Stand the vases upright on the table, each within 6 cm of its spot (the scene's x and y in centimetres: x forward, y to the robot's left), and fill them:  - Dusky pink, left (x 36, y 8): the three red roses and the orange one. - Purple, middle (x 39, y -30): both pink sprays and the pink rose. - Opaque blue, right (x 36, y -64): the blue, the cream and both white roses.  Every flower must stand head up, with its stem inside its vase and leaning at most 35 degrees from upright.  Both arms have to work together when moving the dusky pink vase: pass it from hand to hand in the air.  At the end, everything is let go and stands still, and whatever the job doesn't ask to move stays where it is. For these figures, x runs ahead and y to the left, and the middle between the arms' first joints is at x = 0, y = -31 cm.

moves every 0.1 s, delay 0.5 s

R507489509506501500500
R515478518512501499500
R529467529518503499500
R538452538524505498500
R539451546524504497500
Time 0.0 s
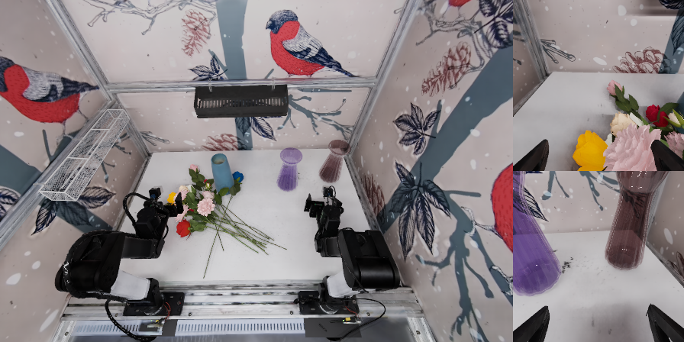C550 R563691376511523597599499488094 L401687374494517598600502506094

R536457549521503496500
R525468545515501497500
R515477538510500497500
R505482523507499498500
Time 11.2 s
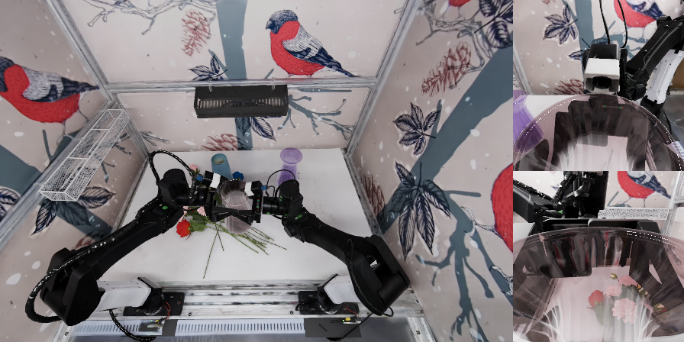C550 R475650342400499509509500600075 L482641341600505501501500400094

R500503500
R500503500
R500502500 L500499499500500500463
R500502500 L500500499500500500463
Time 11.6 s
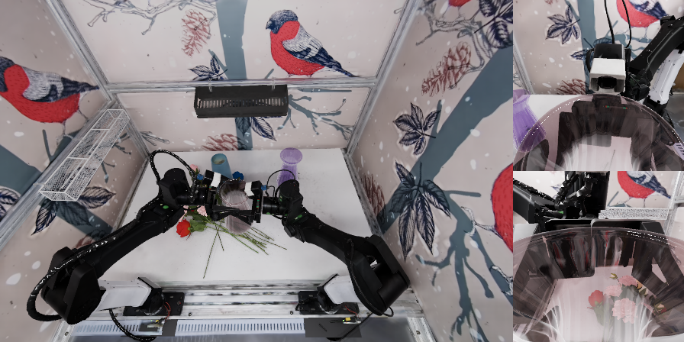C550 R475650342400499509509500600075 L482641342600506502502500400094

R500502500 L500500500500500500477
R500502499 L500500500500500500477
R500502499 L500500500500500500477
R500502500 L500499500
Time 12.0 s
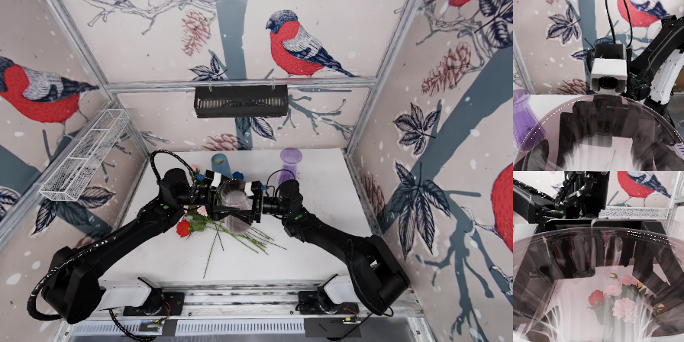C550 R475650342400500509509500600075 L482641342600505502502500400081

R500503500499499499490
R500509500496499498490 L500494499503500498490
R500515500494500496490 L500489499505500497490
R500524500491500494490 L499481498508501496490
R501532500488500492490 L499474496511501494490
R501534500487500491520 L499472496512501494490
R501537499486500491520 L498470496513501493490
R501537498486499491516 L498472496511501494490
R500536496486498491500 L498474495510502495490
R514535493486496492500 L493464494508502496490
R528535490485495492500 L487454494506501497490
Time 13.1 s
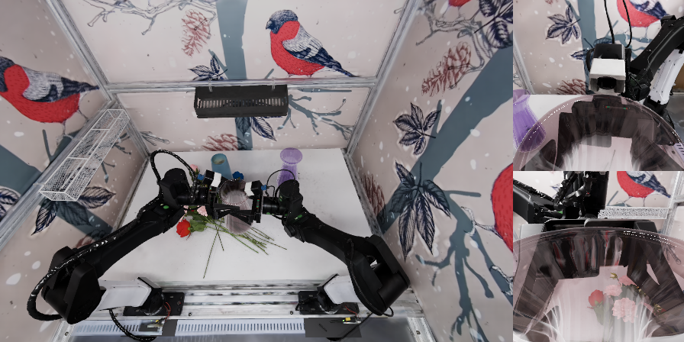C550 R475650342400500509509500600076 L482641342600505502502500400081

R544532488485496493500 L473441500505494497490
R552527489485497494500 L460431504506487497490
R546525490486497495500 L450433510507477496490
R538526492485497496500 L449440514507469497490
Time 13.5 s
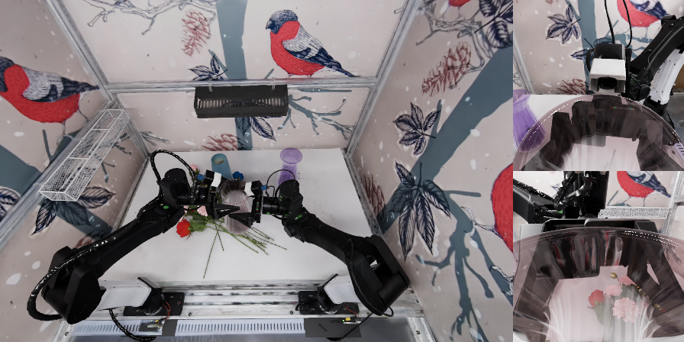C550 R475650342400500509509500600093 L482642342600506502503499400081

R522530494484498495500 L454447517508465497490
R511531496483498495500 L457448521509462497490
R503529496484498495500 L459438521513461496490
R501529497484499495500 L457425519518459495490
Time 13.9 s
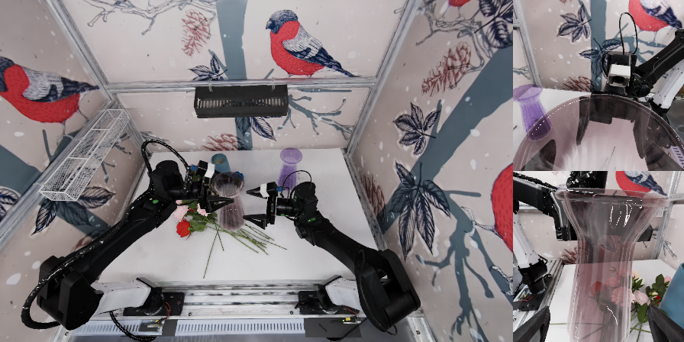C550 R488650341400500509509500600093 L475634346599509512512495401081

R501529498484499496500 L453411512522460493490
R502528498484500496500 L450402506526460491490
R502528498485500496500 L446398499527462490490
R501524499486500496500 L442398496528462489490
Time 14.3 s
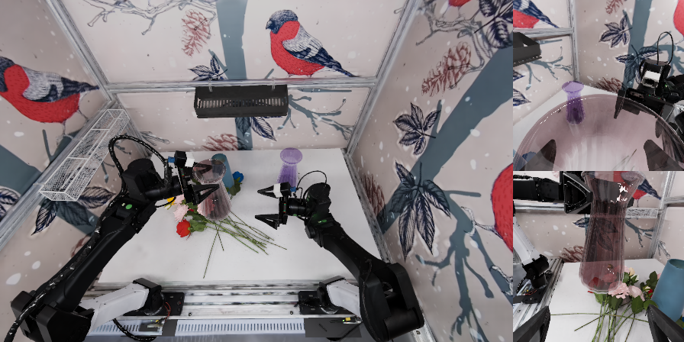C550 R496650341400500510510500600093 L463625352589512543544496410081

R500519500488499497500 L437403495528463488490
R500514500491499497500 L433408494529464488490
R500511500493500498500 L430424499529468489490
R500506500496500499500 L430435502529472490490
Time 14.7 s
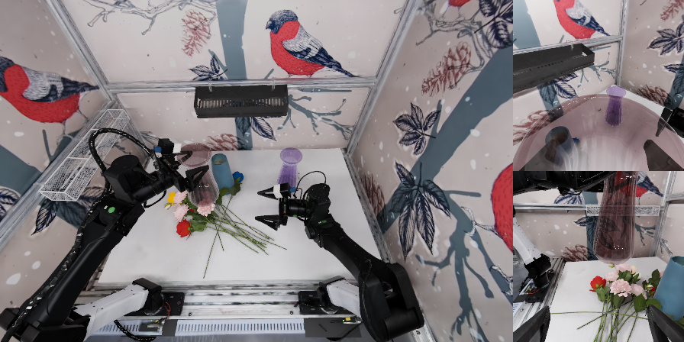C550 R496651340400501509509502600093 L452613359566510574574503433081

R500503500 L431450506528476493490
L439464507527482495490
L447478506525488498490
L452484504524493500490
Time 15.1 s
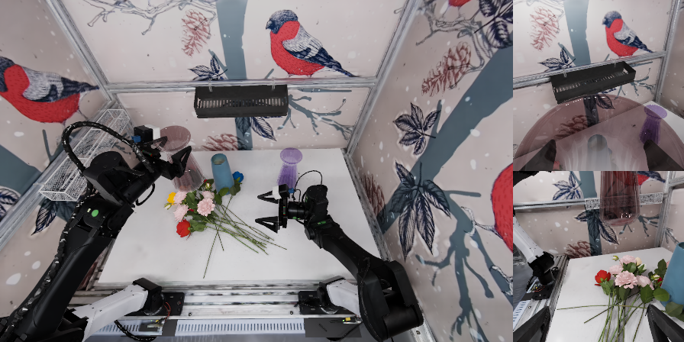C550 R496656340400504508509511599093 L438601362539501592592508461081

L457485499524497501490
L461484497524499502490
L464486493524501504490
L466488491523502505490
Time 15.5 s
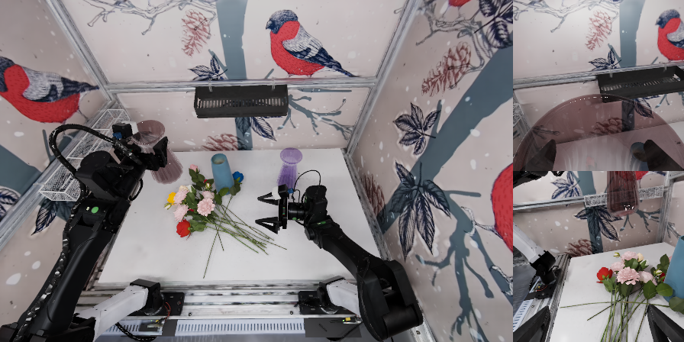C550 R496657339400505508509514599093 L416604371511498599599508489081

L468492487522502506490
L470494484522503507490
L473497480522503508490
L475499478521503509490
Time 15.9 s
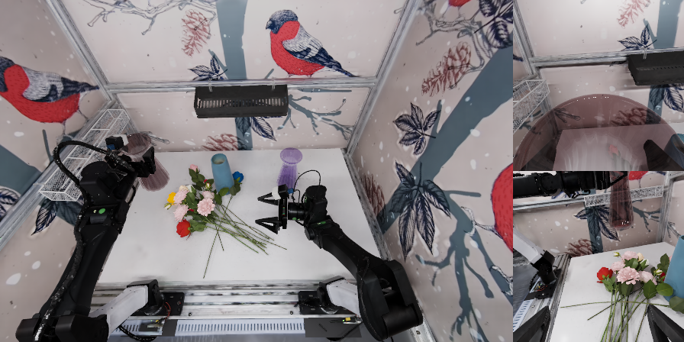C550 R496657339400505508509514599093 L398621376499502600600507501081

L482498478521503510490
L488495479521503510490
L497487486521504511490
L503481492522504512490
